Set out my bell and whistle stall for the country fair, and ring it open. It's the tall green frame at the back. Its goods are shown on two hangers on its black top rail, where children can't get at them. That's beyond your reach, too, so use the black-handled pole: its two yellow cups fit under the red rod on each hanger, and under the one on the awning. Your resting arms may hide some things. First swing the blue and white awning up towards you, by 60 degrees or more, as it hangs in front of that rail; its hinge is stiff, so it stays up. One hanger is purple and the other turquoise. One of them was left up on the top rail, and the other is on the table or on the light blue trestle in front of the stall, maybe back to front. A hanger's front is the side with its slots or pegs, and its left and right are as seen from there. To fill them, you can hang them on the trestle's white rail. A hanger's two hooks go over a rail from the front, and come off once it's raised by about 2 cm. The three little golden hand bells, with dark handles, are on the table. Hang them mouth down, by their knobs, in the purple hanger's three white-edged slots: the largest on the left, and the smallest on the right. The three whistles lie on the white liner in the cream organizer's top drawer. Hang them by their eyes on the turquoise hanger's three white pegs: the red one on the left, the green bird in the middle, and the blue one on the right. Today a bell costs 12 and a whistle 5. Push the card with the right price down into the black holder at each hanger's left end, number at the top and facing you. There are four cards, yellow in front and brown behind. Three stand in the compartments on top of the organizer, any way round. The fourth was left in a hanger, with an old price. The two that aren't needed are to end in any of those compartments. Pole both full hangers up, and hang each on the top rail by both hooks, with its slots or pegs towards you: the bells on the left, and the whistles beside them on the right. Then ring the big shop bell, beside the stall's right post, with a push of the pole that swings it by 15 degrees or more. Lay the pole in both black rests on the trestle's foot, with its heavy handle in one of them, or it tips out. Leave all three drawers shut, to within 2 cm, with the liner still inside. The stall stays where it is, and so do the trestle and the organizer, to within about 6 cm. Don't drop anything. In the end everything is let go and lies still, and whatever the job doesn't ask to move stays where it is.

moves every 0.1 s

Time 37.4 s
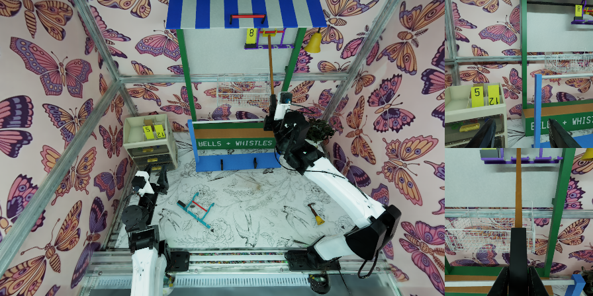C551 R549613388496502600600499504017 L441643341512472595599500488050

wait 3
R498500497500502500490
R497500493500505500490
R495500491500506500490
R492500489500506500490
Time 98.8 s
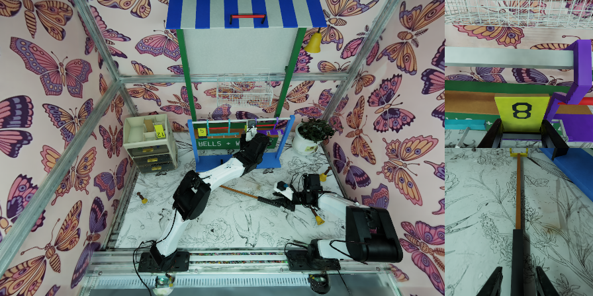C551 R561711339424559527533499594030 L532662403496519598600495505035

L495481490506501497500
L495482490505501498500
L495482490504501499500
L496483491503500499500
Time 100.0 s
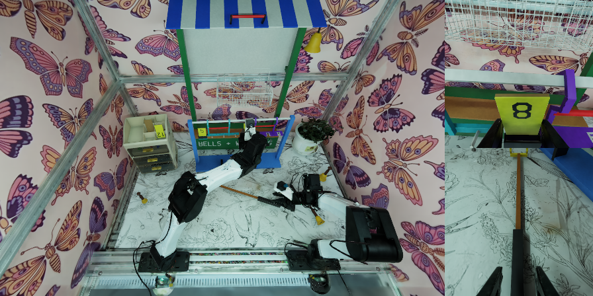C551 R561711339424559527533499594030 L530656400496513599599491505035

L500506500
L500505500
L501504500
L501504501
L501503501
L501503501
L501503500
L501503500
L501503501
L501503501
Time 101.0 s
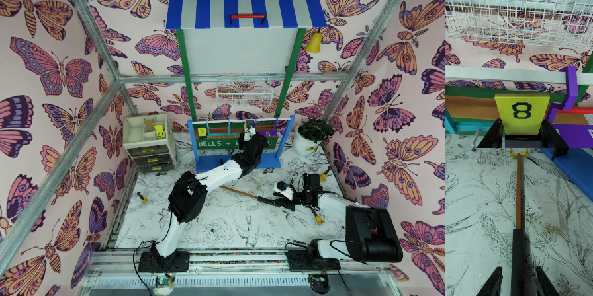C551 R561711339424559527533499594030 L530657400496513599600492505035

L501503501
L501502501
L501502501
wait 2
L501502500498500501500
L501503499496500503500
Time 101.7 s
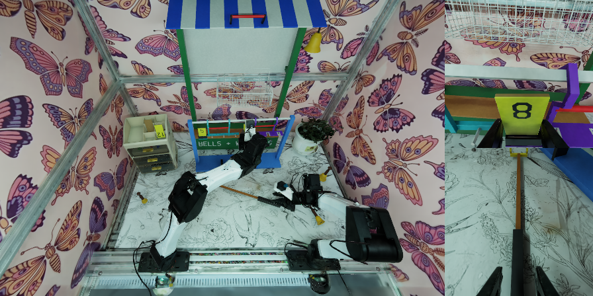C551 R561711339424559527533499594030 L530657400496514599600493505035

L502501499495499502500
L502498499496499502500
L503497499497499501500
L502498500497499500500
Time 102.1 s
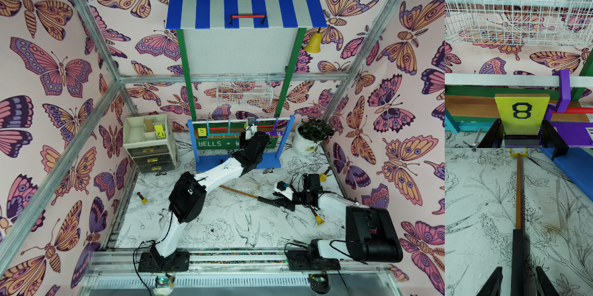C551 R561711339424559527533499594030 L531655400496517598600495505035

hold
L501502501
L500504500
L500504500
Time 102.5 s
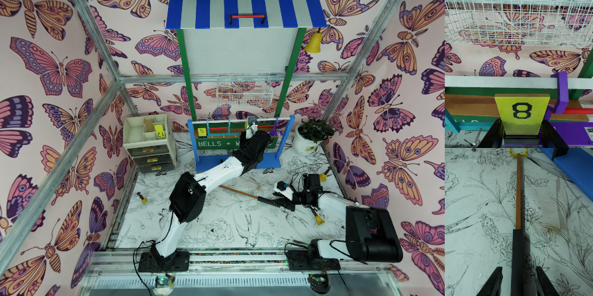C551 R561711339424559527533499594030 L531655400496519598600496505035

L500503501
L500502501
L501502501
hold
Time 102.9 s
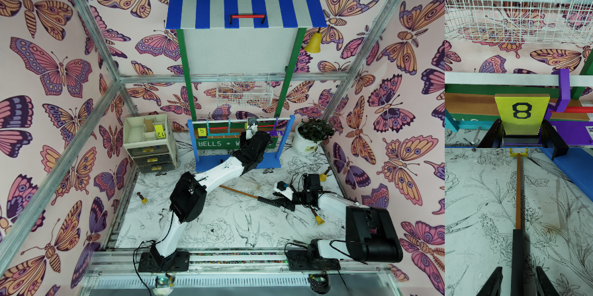C551 R561711339424559527533499594030 L531656400495519598600495506035

hold
L500498500
L499498500
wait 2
L499497490501499500500
L499495479502498500500
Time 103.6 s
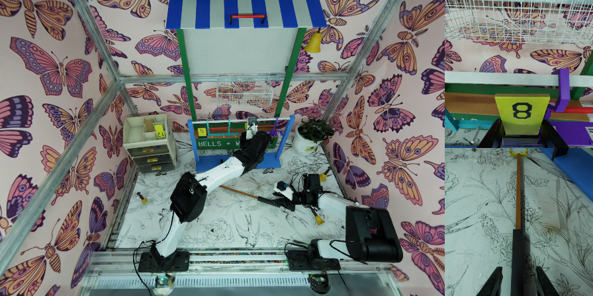C551 R561711339424559527533499594030 L531656399494519598600496507035

L498495469501499500500
L495491462501501499500
L476480472501501497500
L457473484500500496500
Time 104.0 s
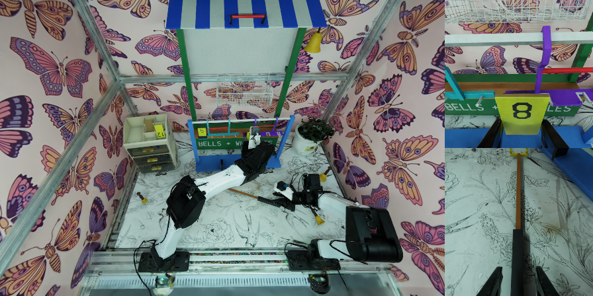C551 R561711339424559527533499594030 L531660389496522597600500504035

L436473494499499496500
L421477500497499497500
L413483500494500499500
L415486497493502500500
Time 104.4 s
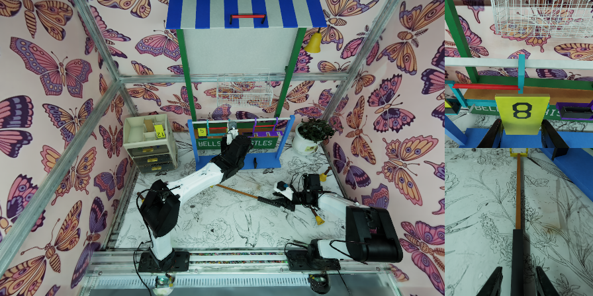C551 R561711339424559527533499594030 L506653389491525596599497510035

L419488494492504501500
L422491492492505502500
L424494492491506502500
L425496492491506503500
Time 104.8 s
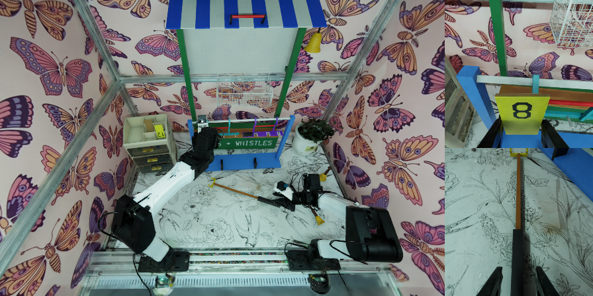C551 R561711339424559527533499594030 L477647389489531594599497513035

L425497494491506503500
L426498495491507503500
L427500498491507502500
L428500500491507502500
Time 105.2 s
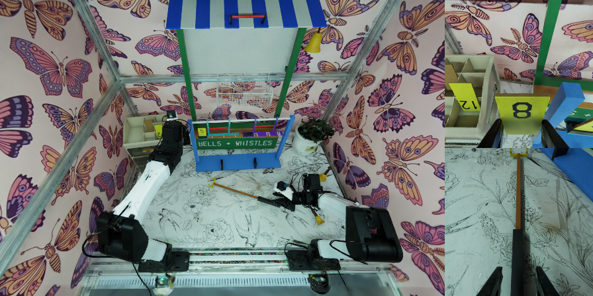C551 R561711339424559527533499594030 L448646390484538591598499517035

L430497506493507501500
L431491511495506501500
L439492517497505502500
L446497519498505502500
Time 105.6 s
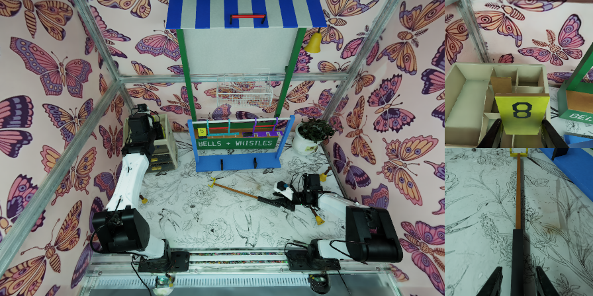C551 R561711339424559527533499594030 L423643394480542589598500521035

L464506516499506502500
L476510513501506501500
L491519508501506501500
L499525506502505501500
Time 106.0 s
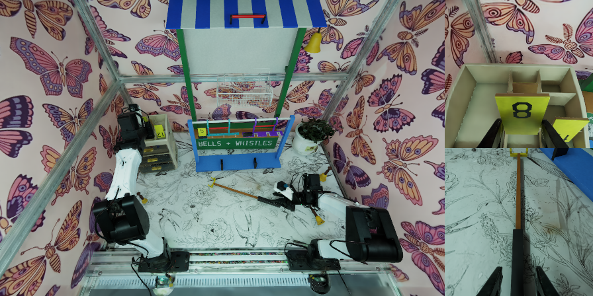C551 R561711339424559527533499594030 L412648398481545587598501521035

L502529503501505501500
L501529501500504500500
L501514502502503501500
L500504502503503501500
